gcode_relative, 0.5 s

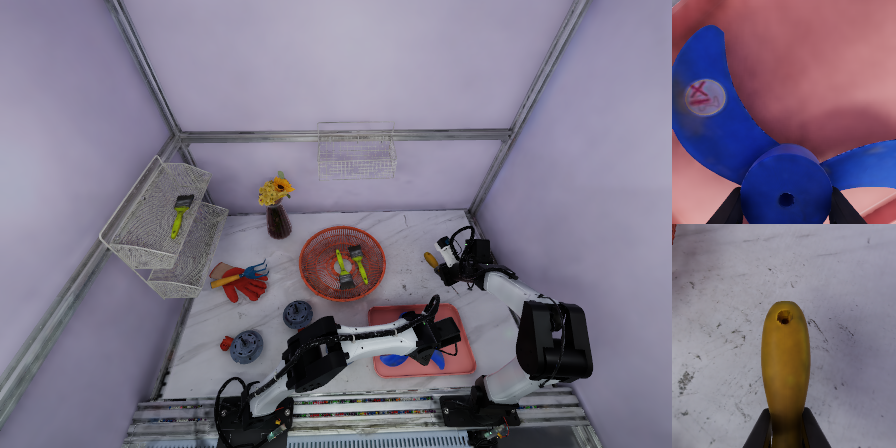R 401 -279 79, 56 27 -78, 42 -91 -1, 20. L 159 -139 50, 27 -15 -95, -56 -83 -2, 51. Camera -109 88 906, 66 -1 -75, -1 -100 0

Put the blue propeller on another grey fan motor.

T1 G91 G1 X0.0 Y0.0 Z0.0 A0.0 B0.0 C0.0 S0.0
T2 G91 G1 X12.9 Y59.2 Z42.5 A0.2 B0.4 C0.1 S9.9
